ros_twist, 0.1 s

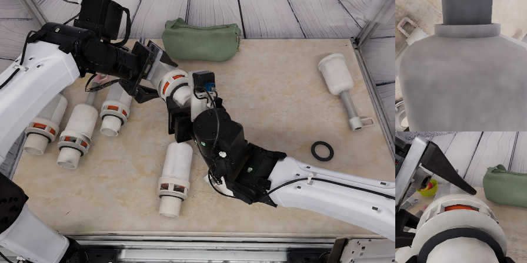R 324 40 239, 88 43 -21, 39 -90 -21, 63. L 395 91 223, 27 -65 -71, 58 -48 66, 72. Camera 5 1 695, 47 2 -88, 1 -100 -1

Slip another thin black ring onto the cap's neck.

right_twist: {linear: {x: 0.003, y: -0.003, z: -0.002}, angular: {x: 0.02, y: 0.01, z: -0.03}}
right_gripper: {position: 0.076}
left_twist: {linear: {x: 0.004, y: 0.010, z: -0.005}, angular: {x: 0.03, y: -0.01, z: 0.01}}
left_gripper: {position: 0.054}
